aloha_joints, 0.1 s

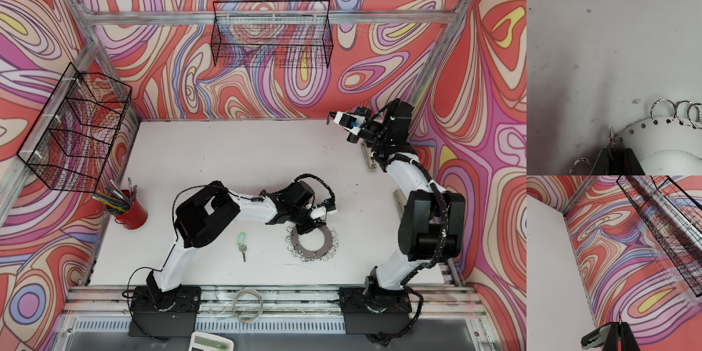R joints -3 93 67 17 -55 -54, 456 -195 310, 62 78 -10, 58 -38 72, 2. L joints -57 125 75 2 18 19, 245 -166 19, 8 -69 -72, -99 -13 1, 12. Camera -184 -1 937, 56 2 -83, 1 -100 -2
[-0.992, 2.179, 1.306, 0.030, 0.312, 0.329, 0.13, -0.060, 1.631, 1.173, 0.305, -0.953, -0.945, 0.02]

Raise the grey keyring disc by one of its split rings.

[-0.992, 2.179, 1.306, 0.032, 0.315, 0.329, 0.12, -0.060, 1.631, 1.173, 0.305, -0.953, -0.945, 0.00]
